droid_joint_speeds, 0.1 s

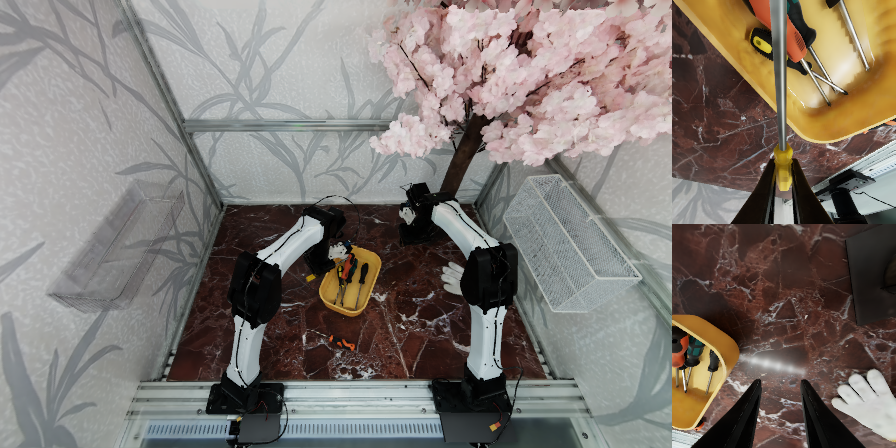R joints 13 123 111 -67 -5 3, 445 -190 122, 15 13 -98, 20 -98 -10, 39. L joints -31 119 106 -82 -3 29, 332 120 119, -7 10 -99, -87 -50 1, 16. Camera -115 59 900, 64 0 -77, 0 -100 0

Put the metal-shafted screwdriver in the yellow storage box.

[0.00, 0.00, 0.00, 0.00, 0.00, 0.00, 0.58, -0.28, 0.03, -0.05, 0.13, 0.09, -0.45, 1.00]
